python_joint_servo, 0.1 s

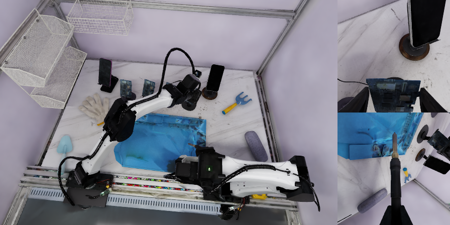R joints 86 63 53 -88 45 -13, 122 -188 178, 70 -15 -70, 71 29 64, 11. L joints -47 138 119 -26 -14 -11, 464 -137 115, 65 -36 -67, -49 -87 -1, 62. Camera -127 -37 889, 50 2 -86, 8 -100 3
right.servo_j([1.498, 1.103, 0.924, -1.537, 0.793, -0.229])
right.gripper.move(0.011)
left.servo_j([-0.812, 2.402, 2.085, -0.447, -0.240, -0.191])
left.gripper.move(0.062)

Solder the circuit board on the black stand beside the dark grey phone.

right.gripper.move(0.000)
left.servo_j([-0.811, 2.408, 2.130, -0.529, -0.231, -0.186])
left.gripper.move(0.057)
